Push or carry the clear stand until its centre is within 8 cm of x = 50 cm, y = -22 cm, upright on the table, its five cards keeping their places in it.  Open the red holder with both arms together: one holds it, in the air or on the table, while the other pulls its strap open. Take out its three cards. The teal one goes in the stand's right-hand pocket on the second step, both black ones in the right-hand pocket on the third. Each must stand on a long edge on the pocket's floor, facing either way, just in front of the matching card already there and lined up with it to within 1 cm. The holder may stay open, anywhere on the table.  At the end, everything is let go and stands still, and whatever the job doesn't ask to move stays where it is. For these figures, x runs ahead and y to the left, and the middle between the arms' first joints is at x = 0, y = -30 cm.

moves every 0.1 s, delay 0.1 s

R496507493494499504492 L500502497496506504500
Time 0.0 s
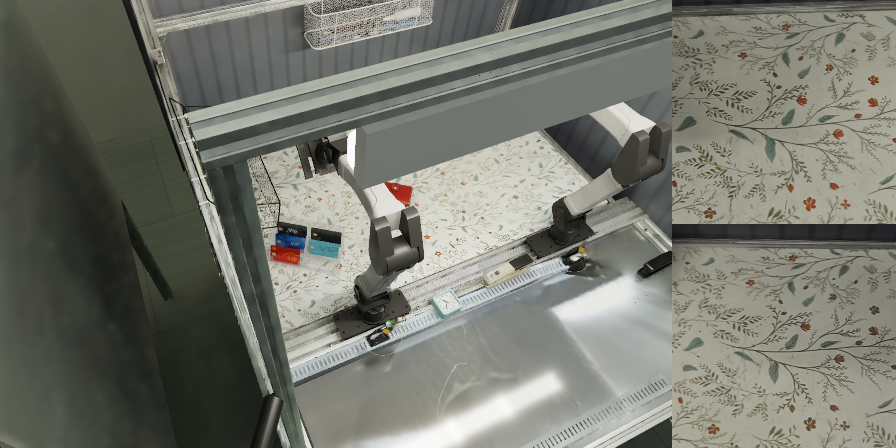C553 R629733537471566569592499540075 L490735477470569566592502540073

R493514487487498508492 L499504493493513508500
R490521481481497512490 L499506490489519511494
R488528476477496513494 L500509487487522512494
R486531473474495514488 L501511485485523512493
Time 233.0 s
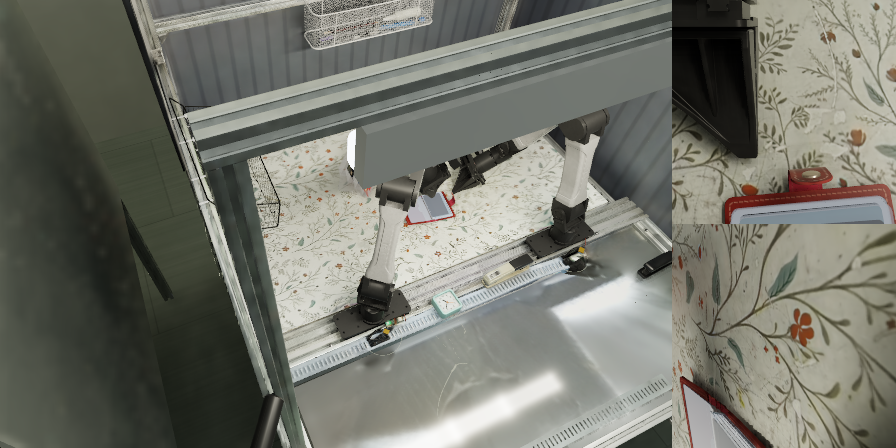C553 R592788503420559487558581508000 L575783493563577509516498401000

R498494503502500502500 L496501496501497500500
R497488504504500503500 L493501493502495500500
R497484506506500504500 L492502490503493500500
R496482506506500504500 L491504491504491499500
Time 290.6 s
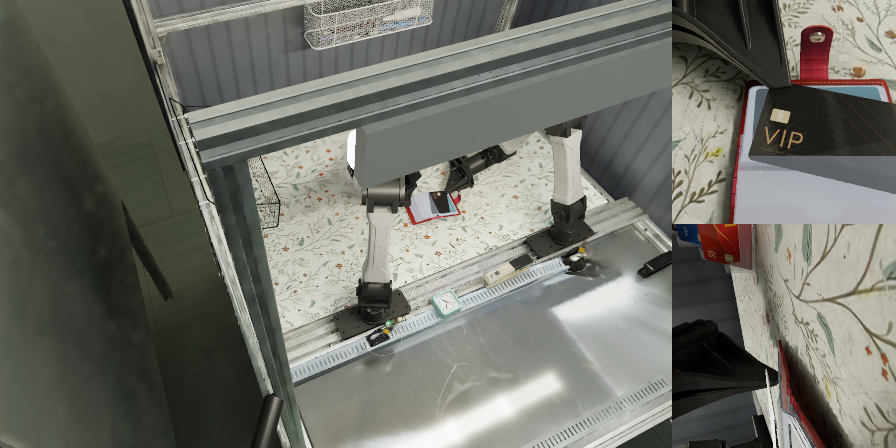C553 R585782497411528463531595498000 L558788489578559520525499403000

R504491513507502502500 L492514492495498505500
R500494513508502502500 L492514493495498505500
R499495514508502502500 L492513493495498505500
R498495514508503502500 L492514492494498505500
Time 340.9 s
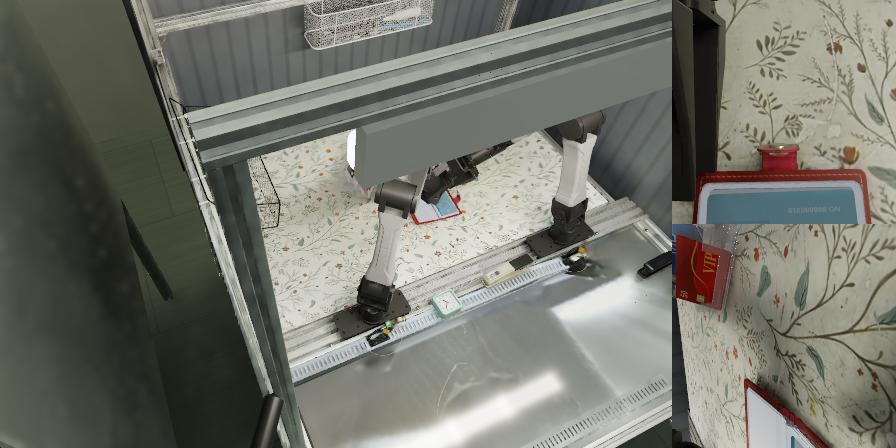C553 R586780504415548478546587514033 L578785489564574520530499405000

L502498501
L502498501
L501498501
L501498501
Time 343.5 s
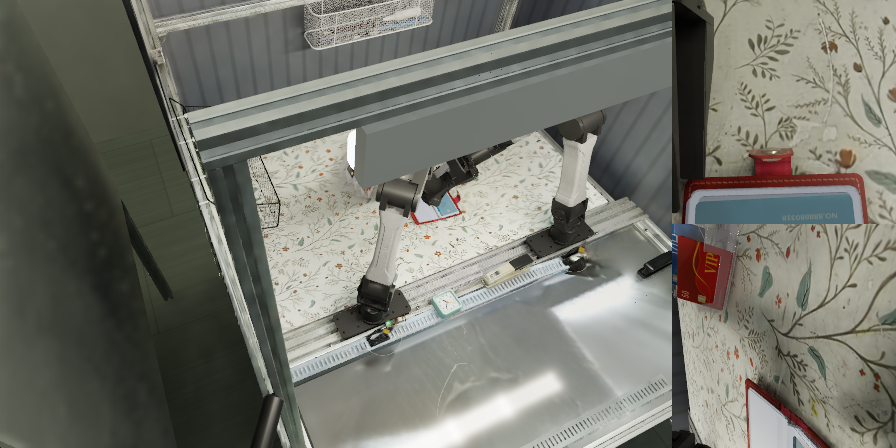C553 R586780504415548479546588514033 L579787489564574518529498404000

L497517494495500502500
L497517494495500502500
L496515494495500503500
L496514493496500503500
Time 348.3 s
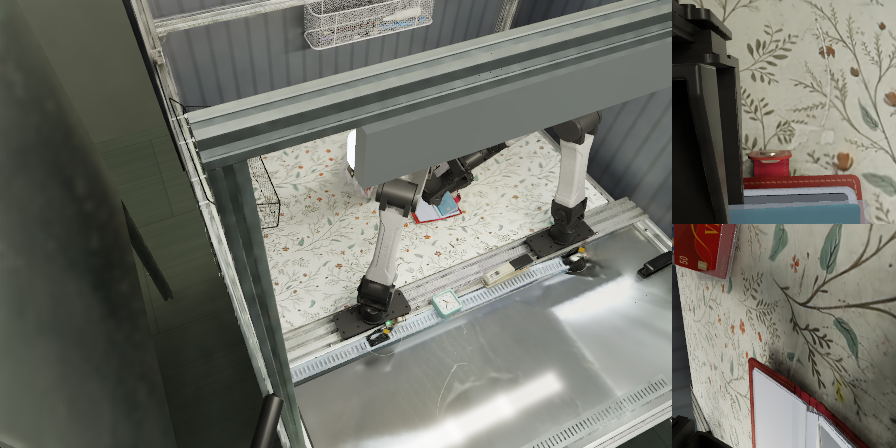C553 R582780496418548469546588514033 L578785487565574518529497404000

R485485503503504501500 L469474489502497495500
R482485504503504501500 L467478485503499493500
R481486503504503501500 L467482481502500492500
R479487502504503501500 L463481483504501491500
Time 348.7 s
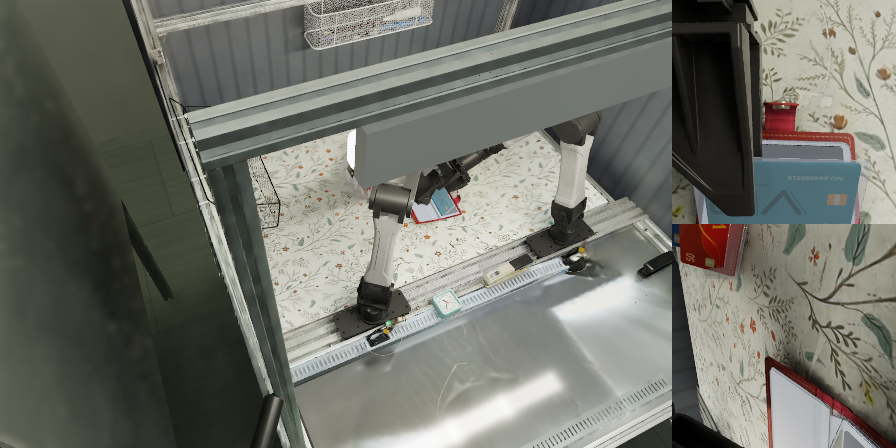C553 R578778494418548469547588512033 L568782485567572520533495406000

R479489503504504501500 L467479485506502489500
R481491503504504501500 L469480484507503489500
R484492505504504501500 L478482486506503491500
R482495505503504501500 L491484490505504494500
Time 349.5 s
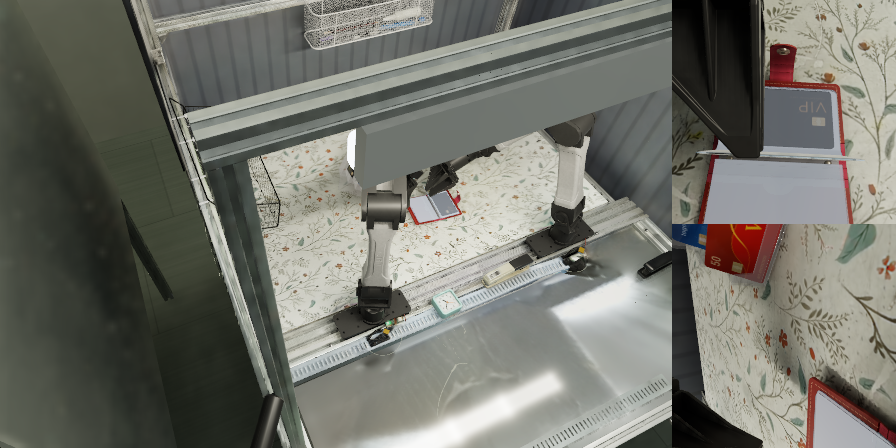C553 R569776491417548470546588515033 L555779481575562522533494406000

R489503506502504500500 L500488496503501499500
R488503505502504500500 L500489498503501499500
R487503504502503500500 L500494499
R487503504502503500500
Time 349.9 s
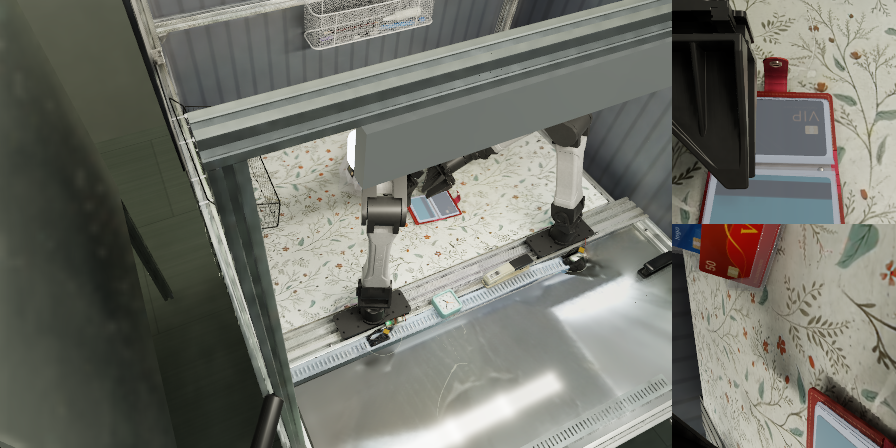C553 R566777491418548470546588514033 L555776480576561523532497405000

R487503504502503501500
R490502505502503501500
R493501505502503501500
R495500506502504500500
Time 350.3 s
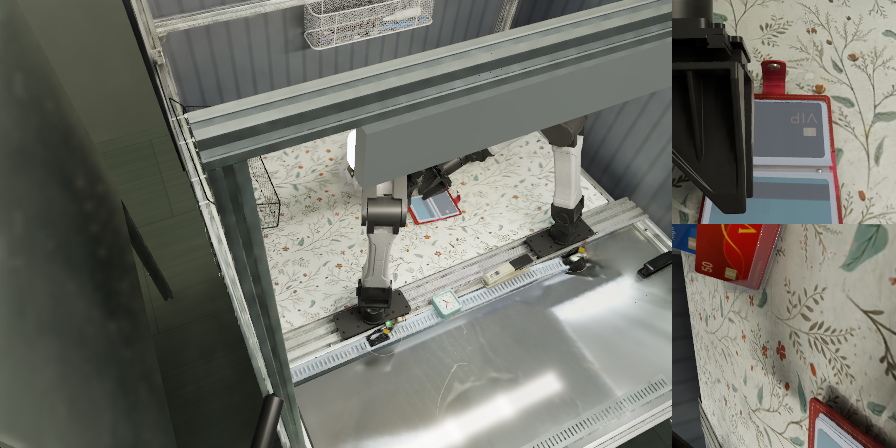C553 R564779490417548470546588514033 L555776480576561523531497405000

R495499506502503500500
R496499506502503500500
R496499505501503500500
R497499504
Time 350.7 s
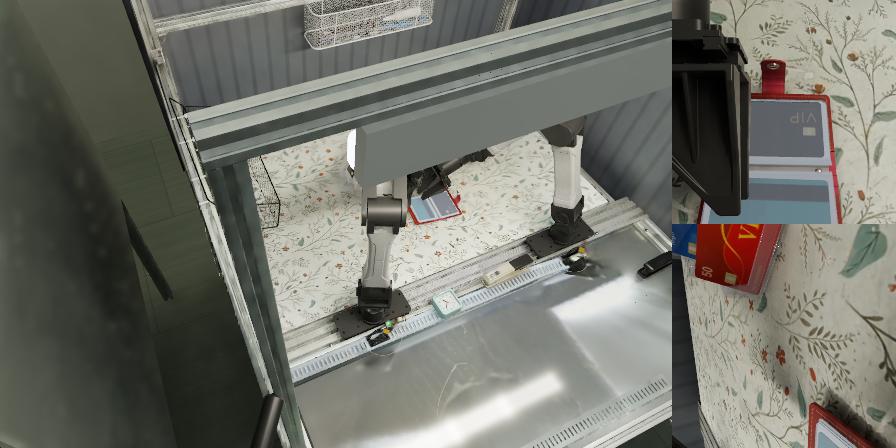C553 R564779491417548472546588514033 L555776479576561523531497405000

R498499503
R499499501
hold
hold
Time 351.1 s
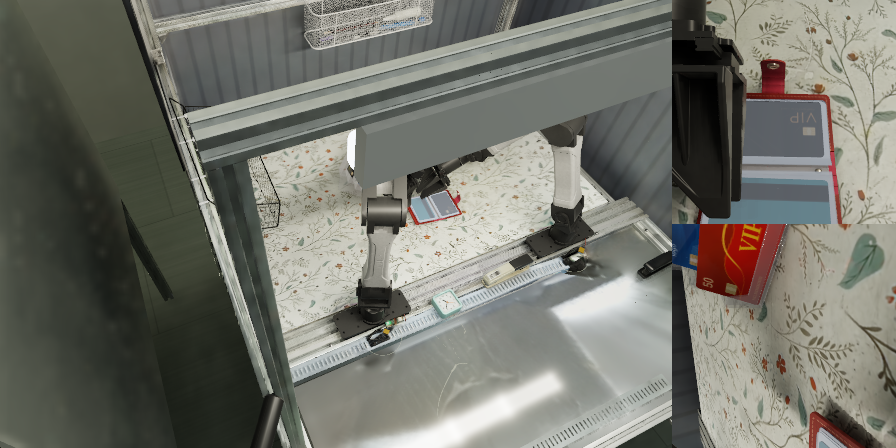C553 R563778492417549474547587514033 L555776479576561523531496405000

hold
R511497505501499503491
R522496510501498505491
R521496508501497505500
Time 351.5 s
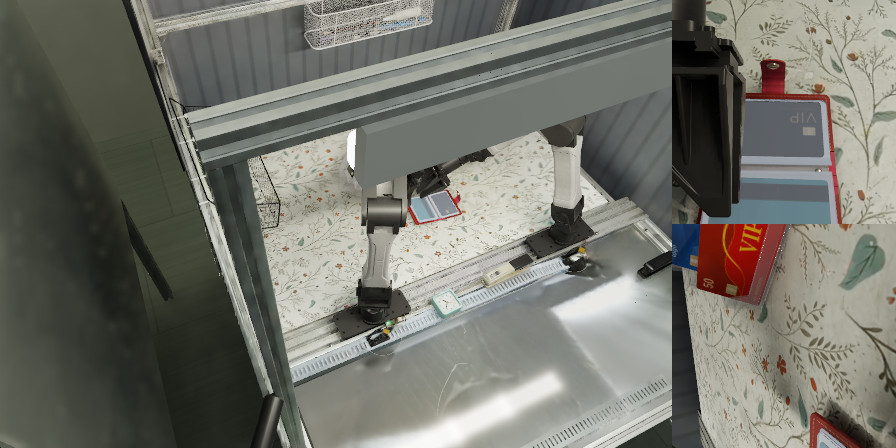C553 R563778493416548474546588514024 L555776479576561523531496405000

R525500508501497505496
R524501504501495505492
R524503501500495505500
R519502498500495504500
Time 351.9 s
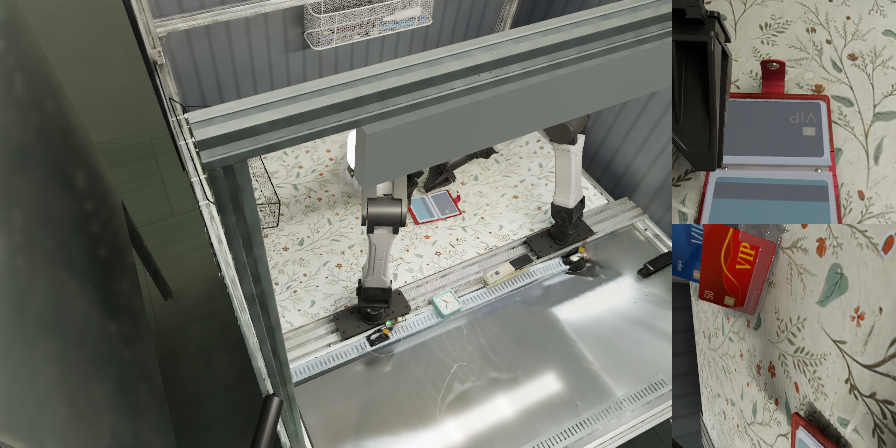C553 R569779497415545475543589515017 L555776479576561523531496405000

R518505498499496503494
R516506496499496503494
R516507497498496502500
R516509497498497502500
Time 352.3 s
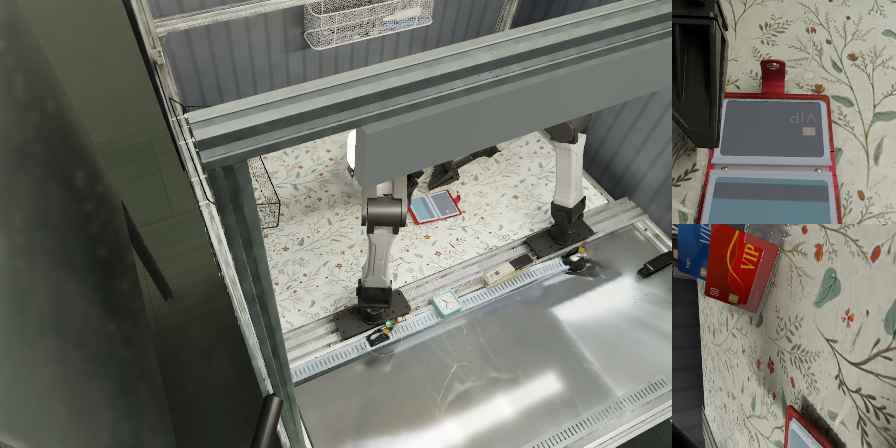C553 R572779499413543474540590518011 L555776479576561523531496405000

R515509497498497502500
R516509497497497501500
R515509497498497501500
R513508496497497501500
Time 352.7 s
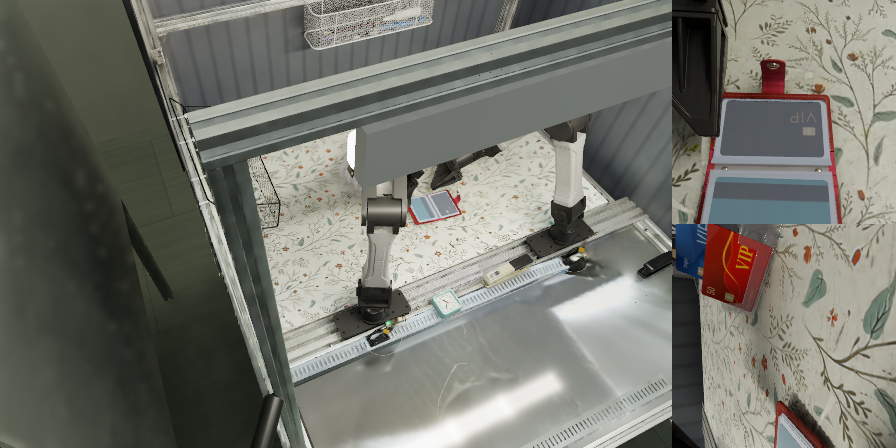C553 R574780501413542474538591518012 L555776479576561523531496405000

R510506494497497500500
R509505492496497500500
R508504492497498500500
R508504493497498500500
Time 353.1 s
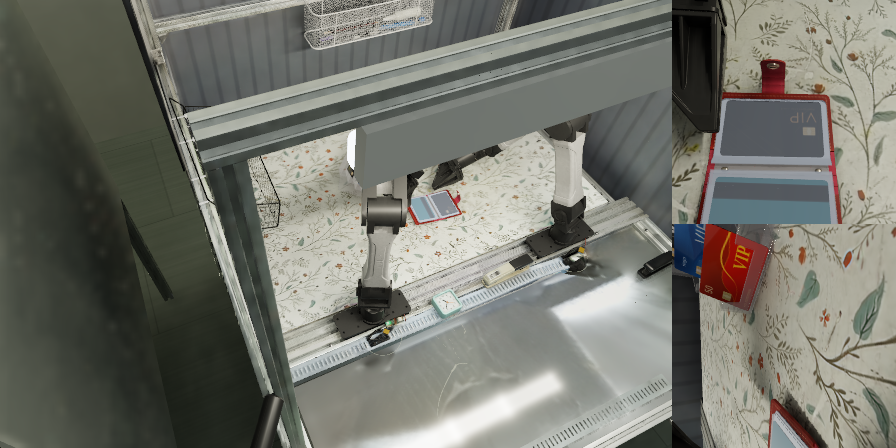C553 R575781501413541474537591519012 L555776479576561523531496405000

R508504493497498500500
R507504494497498500500
R505504496497499499500
R503503497
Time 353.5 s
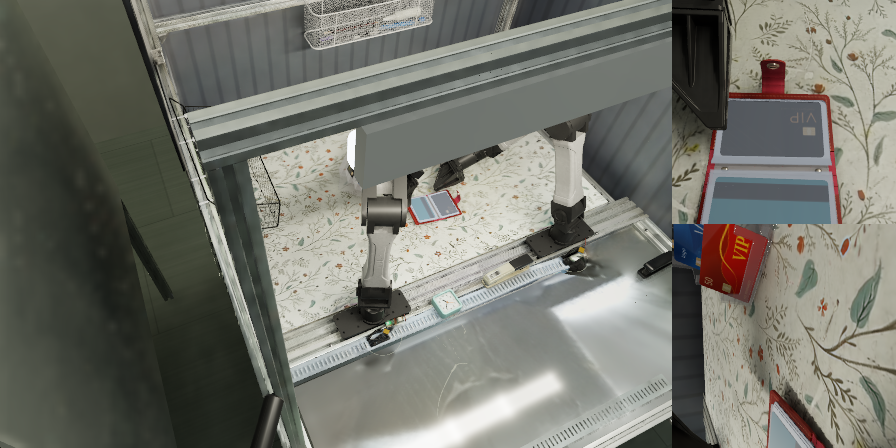C553 R576781500413540472536591518012 L555776479576561523531496405000

R502501498
hold
hold
hold
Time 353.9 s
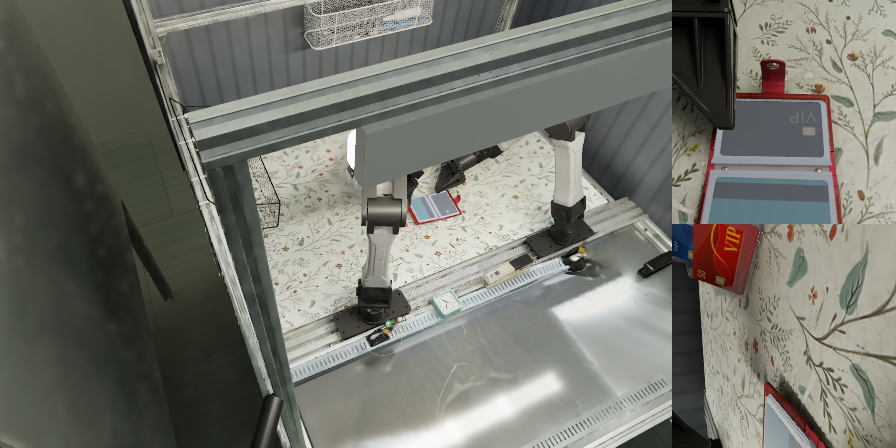C553 R577782499414541470537591517012 L555776479576561523531496405000

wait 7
R507498504501502498511 L513503507499500503500
R515497508501505496511 L526506513498500506500
R517497509501505496506 L529507516498500507500
R520495510502506495510 L534508522498500508500
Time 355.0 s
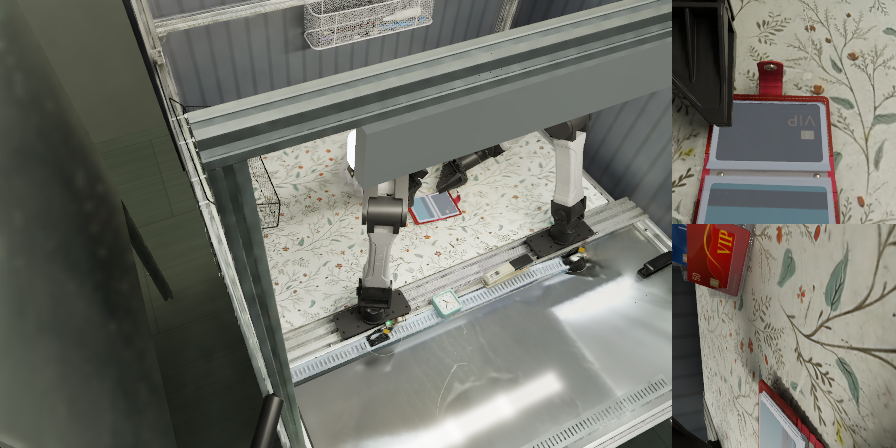C553 R580782500414542472539591514024 L559777480574563521530496405000

R520496509503506494511 L530509526498498508500
R519497507503505494506 L526508525499497508500
R513499504502504495500 L524510522499498507500
R506500502502502496500 L520510517499498506500
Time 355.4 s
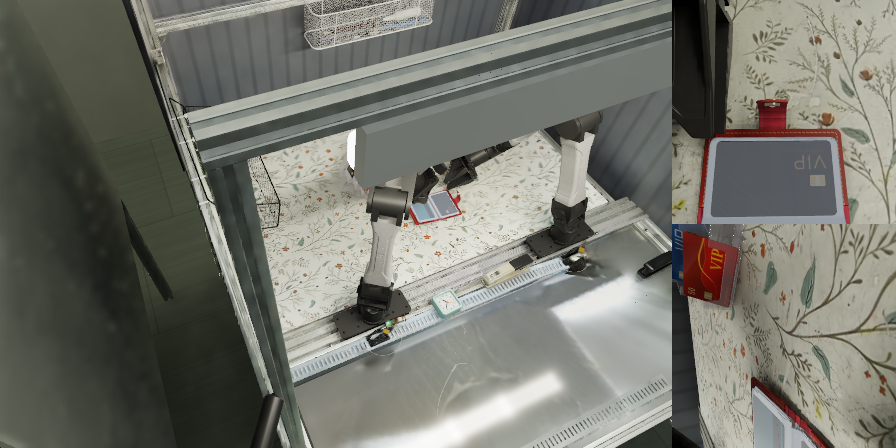C553 R586780504414545478544589512033 L570779485569570519529497404000

R502501500502501497500 L518511516500498505500
R501500500502500498500 L514509513500498503500
L513508512500498503500
L512506512
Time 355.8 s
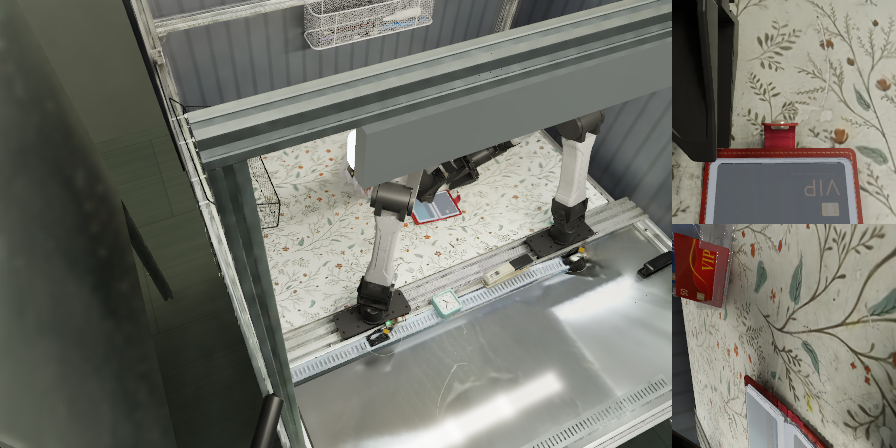C553 R587781503415547478545588512033 L573782488567572519530497405000

R499498502 L512506512
R499498502 L512506511501500501500
L512507510501500502500
L513507510
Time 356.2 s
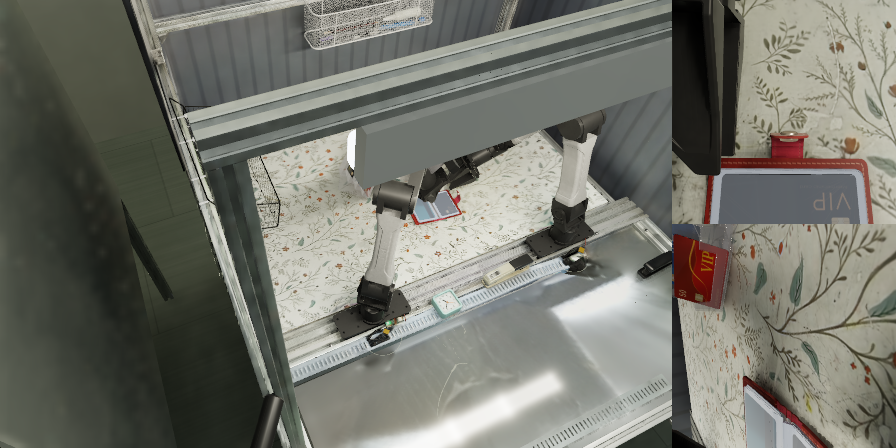C553 R587781503415548479546588513034 L575783489565573520531498405000

L511505509
L509503508
L507502507
L506502507
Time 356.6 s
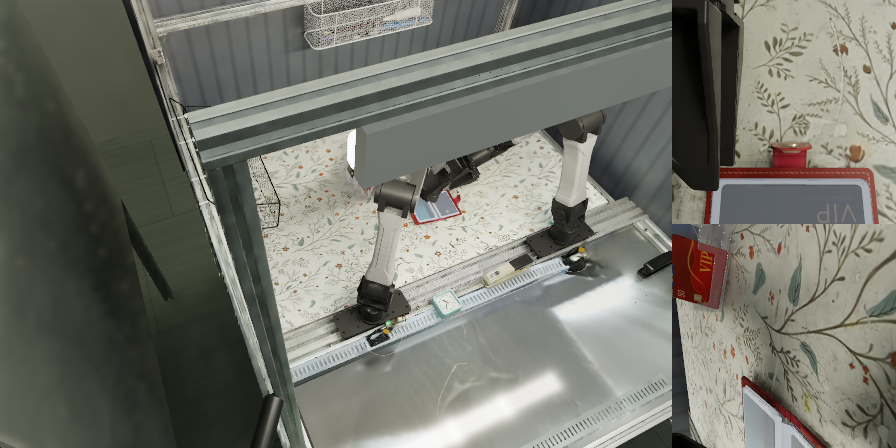C553 R587781503415548479546588513034 L577784490564574520531499405000

L506502506
L505502505
L504501502
L502501501
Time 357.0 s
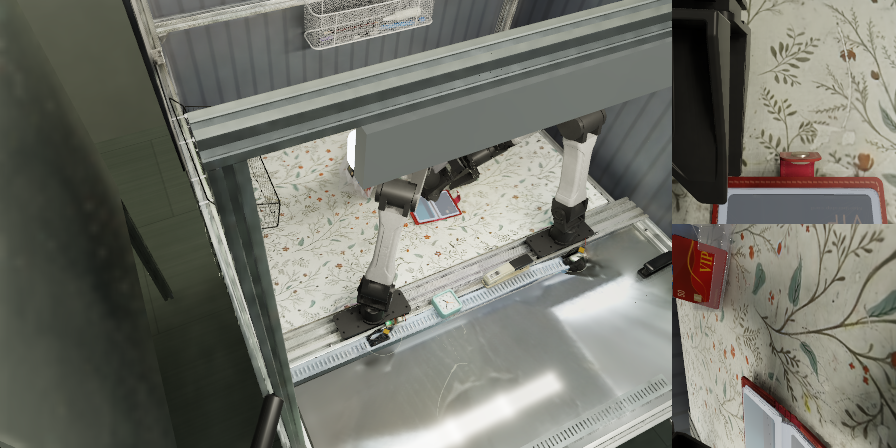C553 R587781503415548479546588513034 L578785492564574520531499405000

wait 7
L501500499
L502500499
L501504498
L501508497498500501500
L499512496497500501500
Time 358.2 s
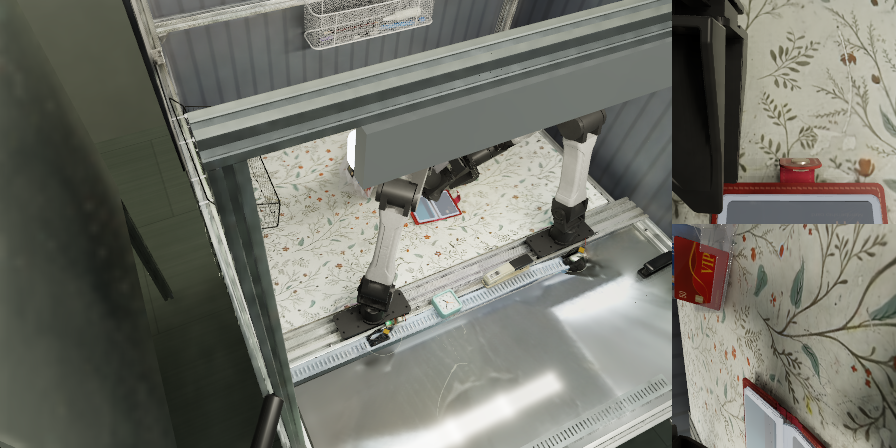C553 R587781504415548479546588513034 L579785492564574520531499405000

L498515494496500502500
L499510495497500501500
L499508495498500501500
L499509495497500501500
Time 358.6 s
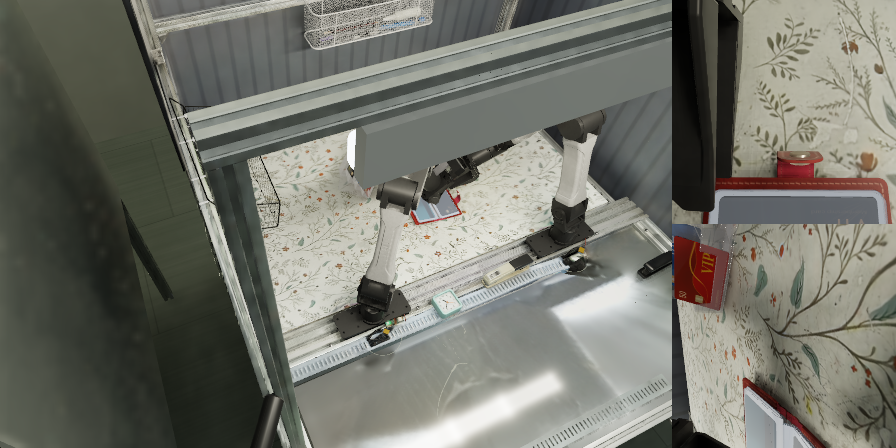C553 R587781504415548479546588513034 L579788491564575519531497405000

L499510494497501501500
L498513493496501502500
L498515493496501502500
L498515492495501502500
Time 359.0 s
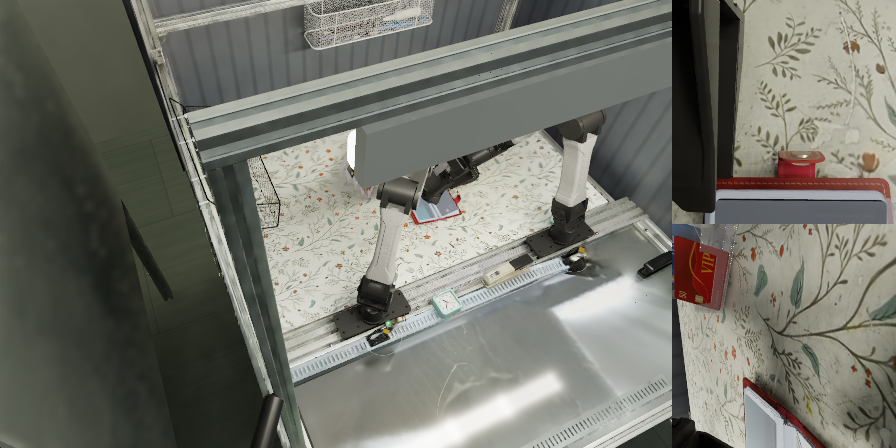C553 R587781504415548479546588513034 L579788492564575519531497405000

L497515491495500502500
L497515490495500502500
L496515490495500502500
L496515490496500502500
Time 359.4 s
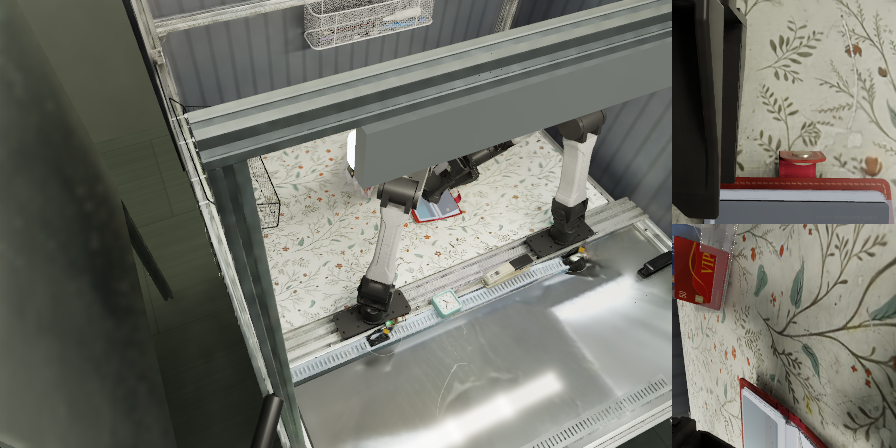C553 R587781504415548479546588513034 L579788492564575518531497405000

L496515490496500502500
L496514490496500502500
L496515490496500502500
L496514490496500503500
L496514490496500502500
L496514490496500502500
L496514490496500502500
L496514490496500503500
L496514490496500503500
R499502497 L496514490496500502500
R497503493499498499500 L496514490496500502500
R496503490499497499500 L496514490496500503500
R494503487499496499500 L496514490496500503500
R493503486499495499500 L496514490496500502500
R494503486499495499500 L496514490496500502500
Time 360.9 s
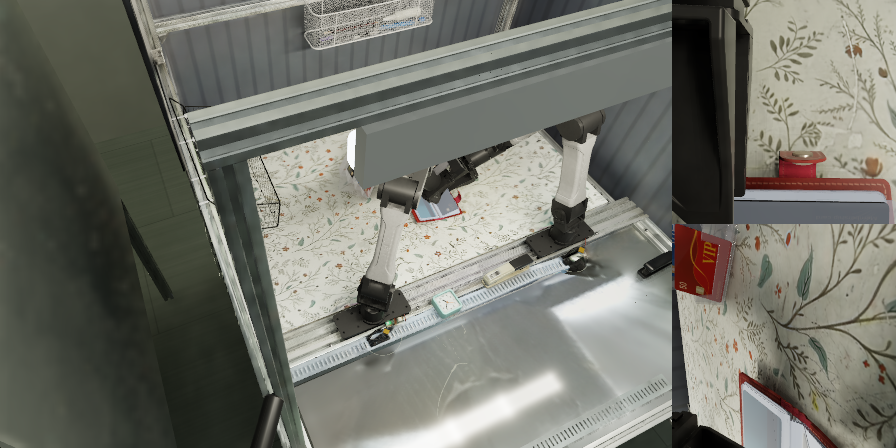C553 R586781501416548477546588515034 L579788492564575519531497405000

R496503490499497499500 L496514490496500503500
R498503493 L496514490496501503500
R499503496 L496508491497501502500
R500503497 L497501493499500501500
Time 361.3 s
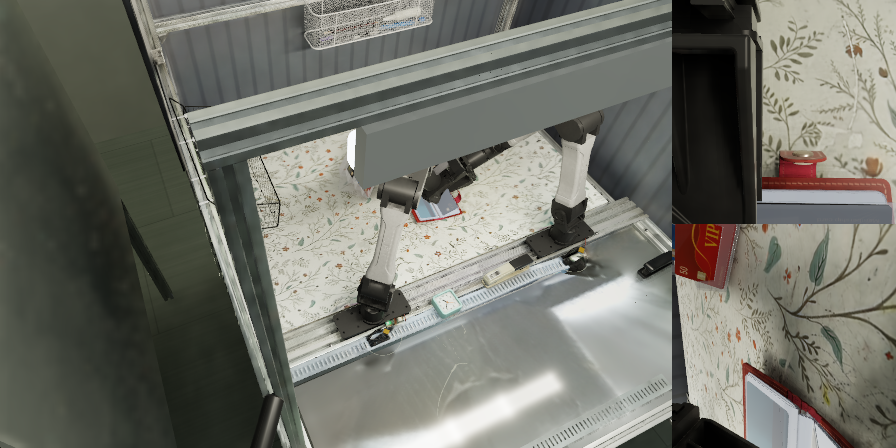C553 R584781499416548474545588516034 L579788492564575519531497405000

R500503497 L498495494501500501500
R500503497 L498489496502500500500
R500503497 L498483498504500500500
R500503498 L499476499505500499500
R498498499499501499500 L499477499505500499500
R494493499498503499500 L500476500505501498500
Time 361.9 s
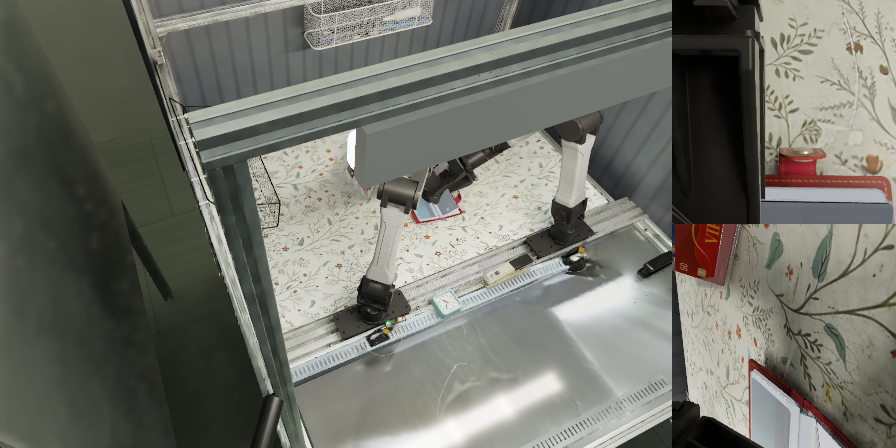C553 R584781498416548473545588516034 L579788492564575519531498405000

R490489498498503499500 L489473491503501498500
R486485498499503500500 L478471481501501497500
R489486501501503500500 L480472481500501497500
R486485504503503501500 L472472483502501494500
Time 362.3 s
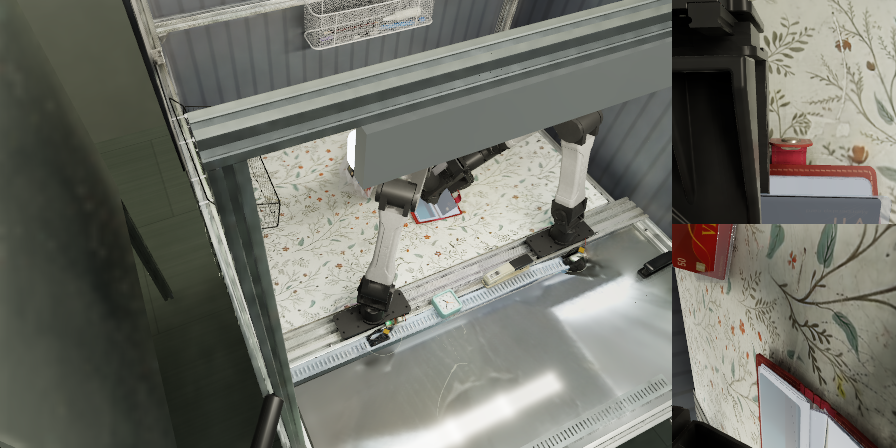C553 R581779495417548471547588512034 L575784488563575519532497405000

R483486504504503501500 L469474484503502491500
R481486504504503502500 L468477480503502490500
R479487503505503502500 L466476481504503489500
R478488504505503502500 L467475483507504487500
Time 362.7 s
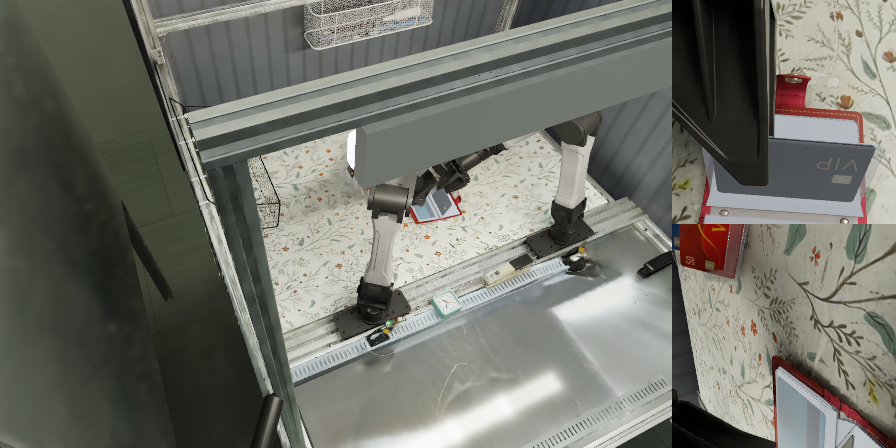C553 R577778494418549471548587511034 L563782485567571521535494406000

R478489505505503502500 L467475482507504486500
R474492504504503502500 L479478486507504489500
R472497503504503502500 L495480490506505492500
R471504502503503501500 L506482494506506495500
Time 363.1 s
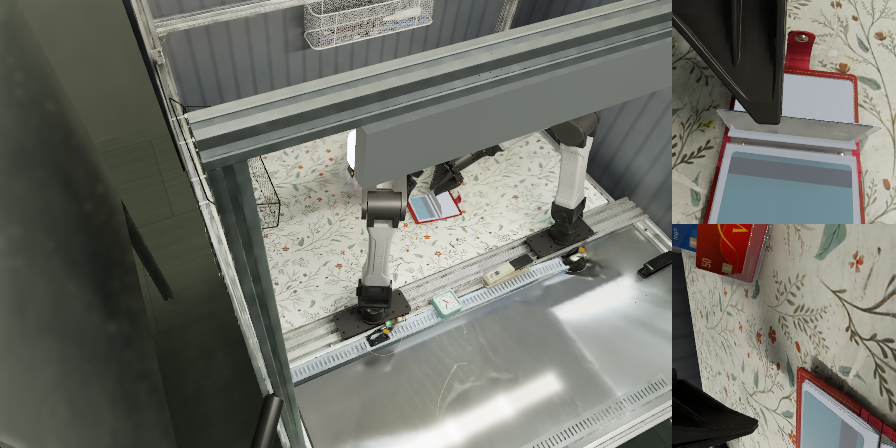C553 R572776492417548471546588513034 L553780482572565523536494407000

R471511501502504500500 L507483495505505496500
R490507507502503502493 L505484495504504497500
R506499514503502504493 L504485496504503497500
R518496518503501506491 L505493503503500498500
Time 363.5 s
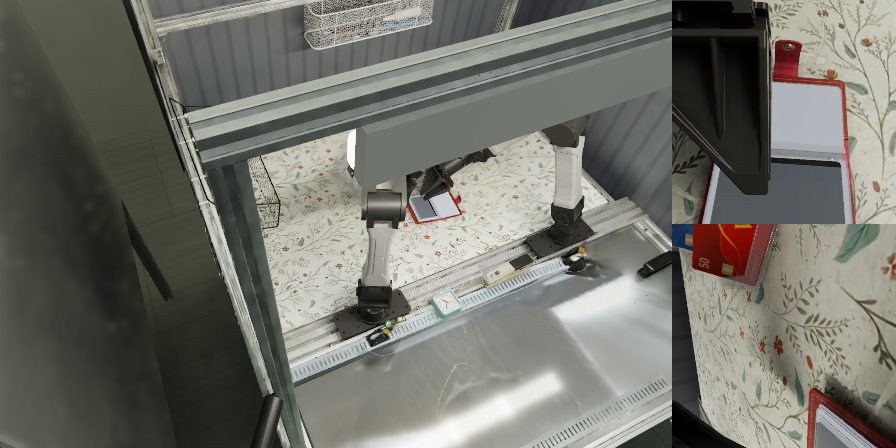C553 R565778491417548471546588514023 L554778481575563522532495405000

R525499519503500507500 L505503511502497498500
R521500510503498505500 L504509511501497499500
R518502505503497505500 L503514515500495500500
R515503503503496505494 L502518516499495500500
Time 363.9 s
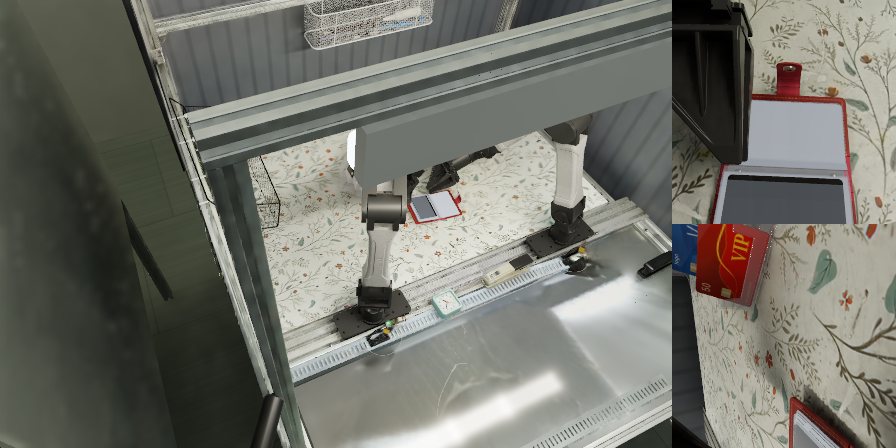C553 R571779497415545474543589513022 L556776483576560525532498405000

R516506503501497504495 L502520516498494500500
R514506503501498503500 L500517513498495501500
R513508502 L498512510499495501500
R512509500500498502500 L497510507499496502500
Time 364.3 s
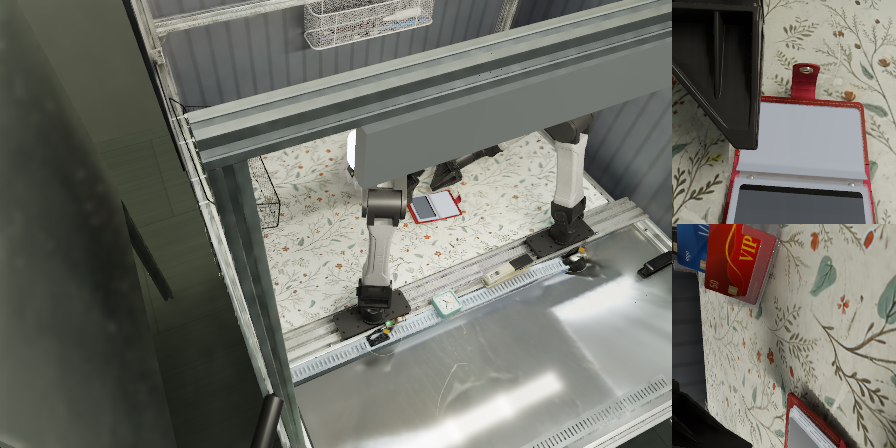C553 R574779498414543473540590516016 L557779486576559526534497406000

R513510501 L497510505499497502500
R513510502 L497510504498497502500
R513510502500498502500 L497510503498497502500
R513509501 L497510502498497502500
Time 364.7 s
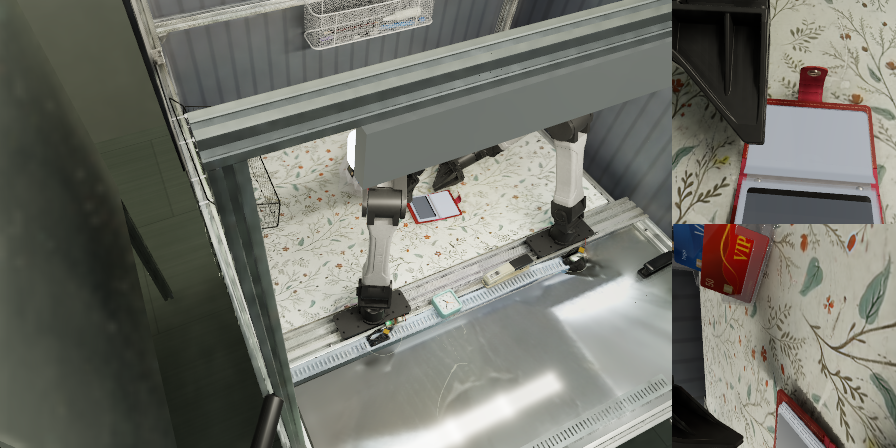C553 R576780500413541473538591517016 L557780487576559527536498407000

R511508499 L498507501498498502500
R508506498 L499503501
R506504497
R506504497
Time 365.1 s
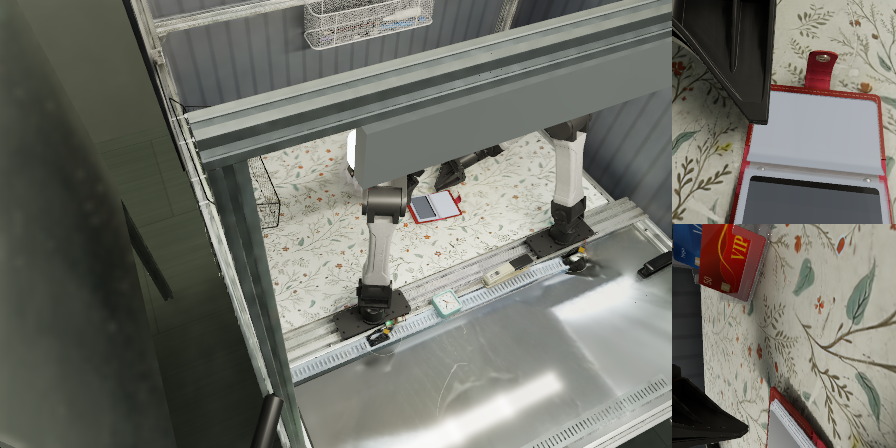C553 R577781500413540472536591518016 L557782487574561528538496407000

R506504497 L500498501
R506504497 L500498501
R505504498 L500498501
R504504498 L500498501
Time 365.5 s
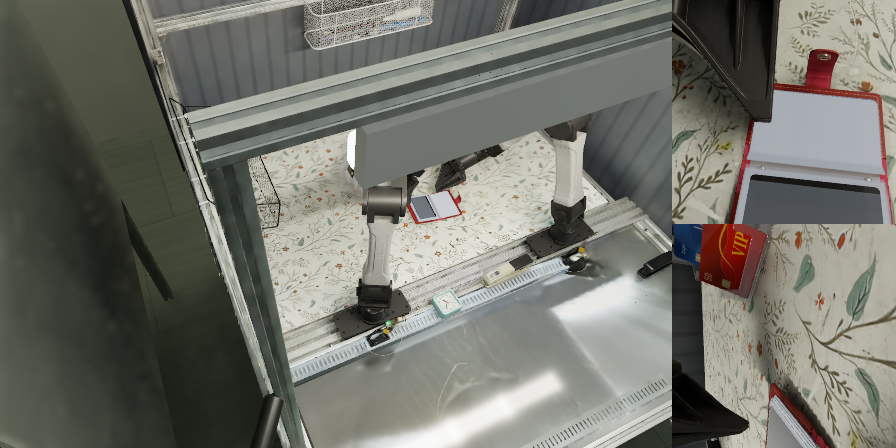C553 R578782500413540471536591518016 L557782487574562528538496407000

R502502499 L500498501
L500498501
L500498501
hold
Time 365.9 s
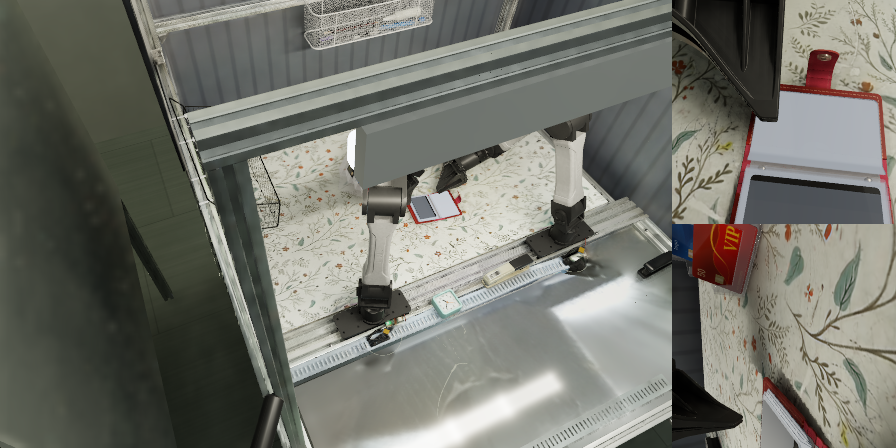C553 R579782499413540471537591517016 L557782487574561528538496407000

hold
hold
hold
hold
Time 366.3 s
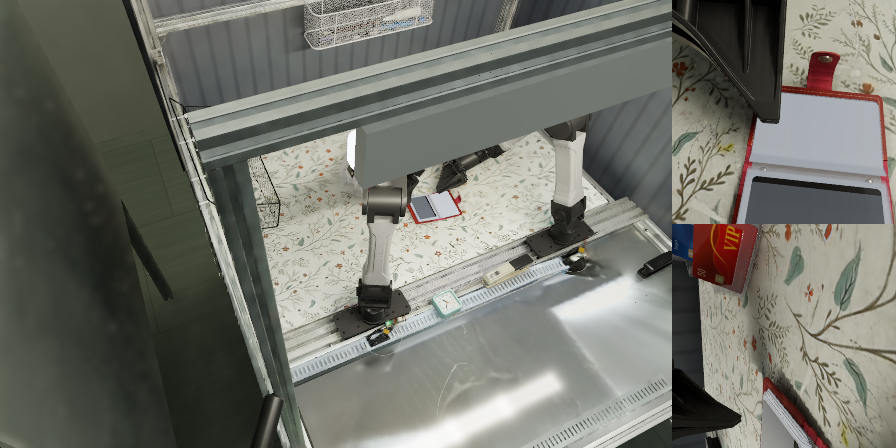C553 R579782499413540471537591517016 L557782487574562528538496407000

hold
R495501499497498500500 L502502501501501500500
R490503497494497501500 L503504500502502499500
R489503498494497501500 L503504500
R491503499495498500500 L505506501502502499500
R491501499497498501500 L506506500502502499500
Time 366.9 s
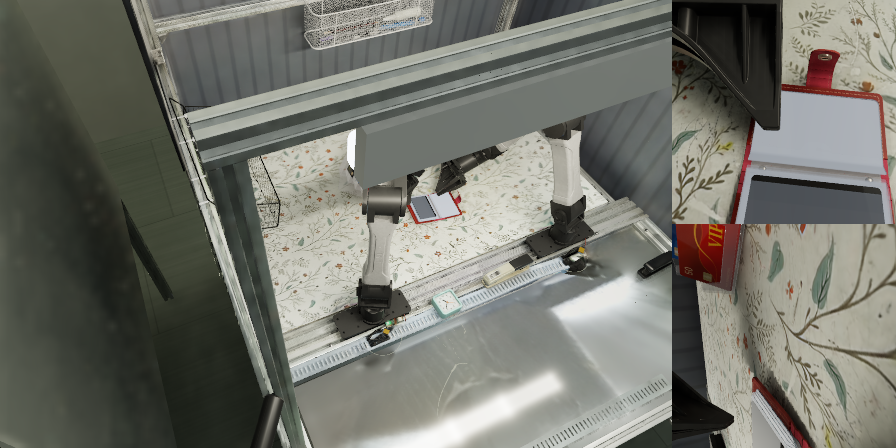C553 R578785499414540467538592512016 L557782487574562528538496407000

R491500499497498501500 L506507499502503499500
R493503499497498500500 L505506498502502499500
R494504499 L504505498
R496507498498499498500 L504504497
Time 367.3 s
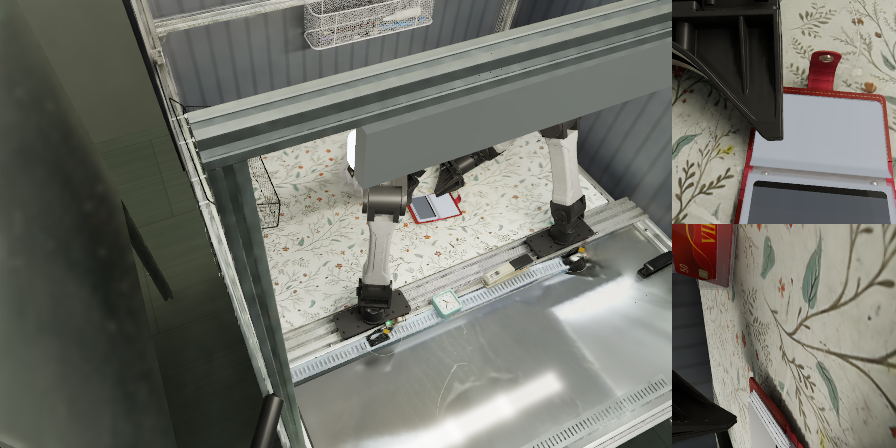C553 R577786498414538464537593510016 L557783488574561528537498407000

R496508498 L504505496
R496508499 L503505495
R497508499 L503505495
R497508499500500497500 L503504495
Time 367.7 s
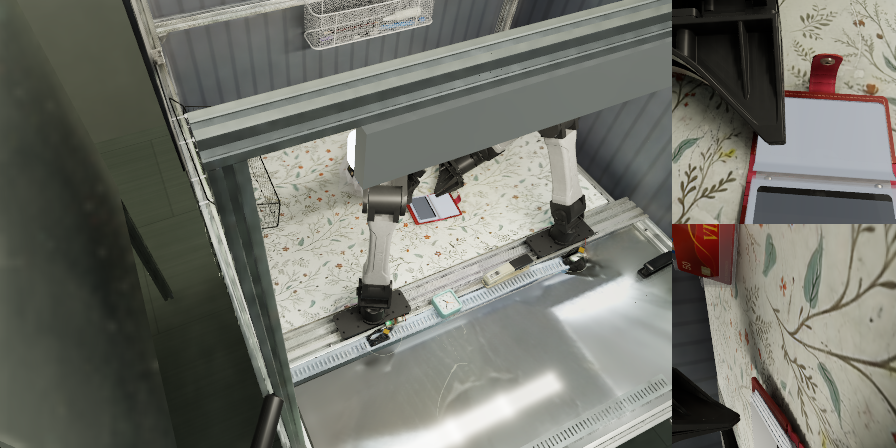C553 R577785498414537463536593509016 L558783488574561528536498407000

R497508499500501497500 L502502498
R497508499500501497500
R497508499500501497500
R497507499
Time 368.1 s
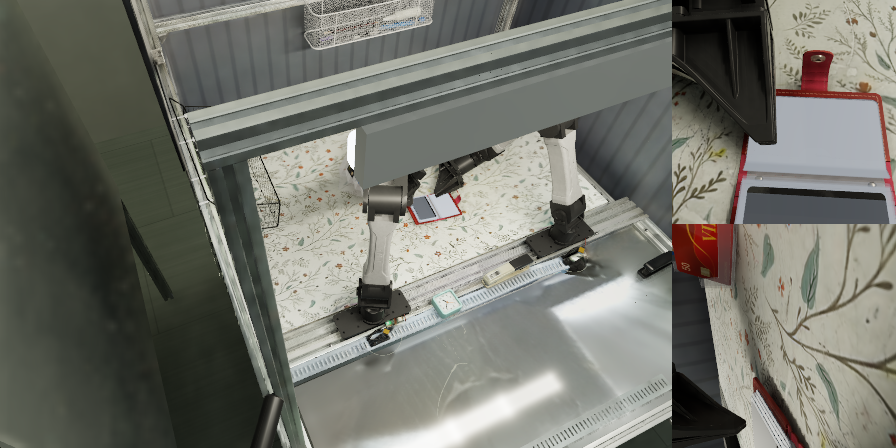C553 R577786498414536463536593507015 L558784487575560527536498407000

R498507499
R498507499
R498506499
R498506499
R499506499
R499506499
R499506499
R499505499
R499505499
R499505499
R499506499
R499505499
R499505499 L497501500
R500505499 L495502501499499500500
R500505499 L495504500498499500500
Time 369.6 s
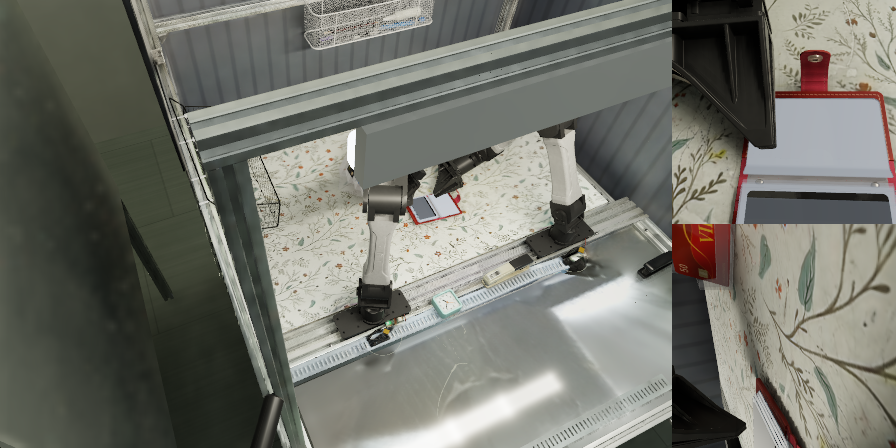C553 R577786498414536463537593507015 L558784487575560527535498406000

R499505499 L496506499497499500500
R499506499 L497504499
R500506499 L498502499
R500505499
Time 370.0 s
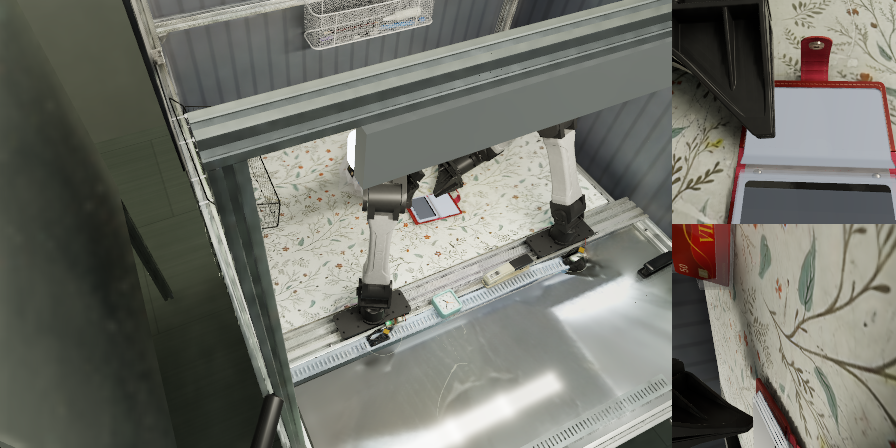C553 R577786498414536463537593507015 L558786487575561526536496407000

R500505499 L498498501
R500505499 L498498501
R500505499 L498498501
R500505499 L499498501
R500505499 L499498501
R500505499 L500498502
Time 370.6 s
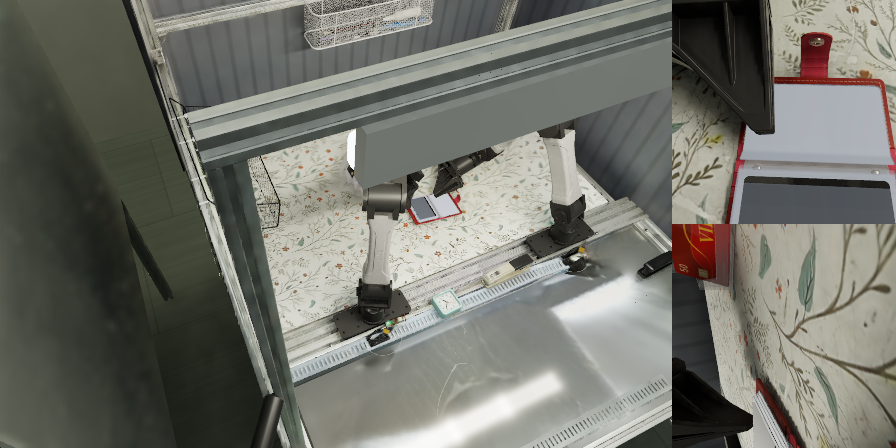C553 R577786498414536463537593507015 L557786486575561526536496407000

R500505499 L500498502
R500505499 L500498502
R500505499 L500498502
R500505499 L500498502
R500505499 L500497503
R500505499 L500496503
R500506499 L501496503
R500505499 L500498501
